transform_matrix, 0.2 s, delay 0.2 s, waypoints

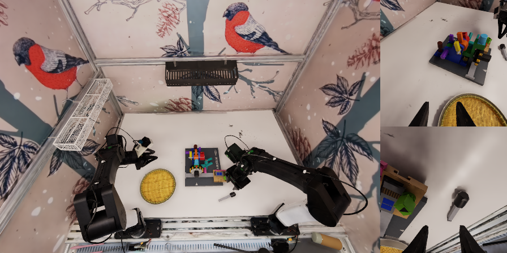R 172 -134 78, -10 20 -97, -84 -55 -3, 35. L 284 242 184, 38 -77 -52, -90 -44 0, 32. Camera -119 63 883, 64 0 -77, -2 -100 -1
right matrix: 0.540 -0.836 -0.100 0.172 -0.812 -0.548 0.199 -0.134 -0.221 -0.026 -0.975 0.078; gripper: 0.035
left matrix: 0.233 -0.896 0.378 0.284 -0.460 -0.444 -0.769 0.242 0.857 0.005 -0.516 0.184; gripper: 0.032

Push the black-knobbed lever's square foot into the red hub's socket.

right matrix: 0.408 -0.905 -0.116 0.156 -0.846 -0.423 0.324 -0.129 -0.342 -0.034 -0.939 0.073
left matrix: 0.231 -0.896 0.380 0.283 -0.462 -0.445 -0.767 0.242 0.856 0.002 -0.516 0.185
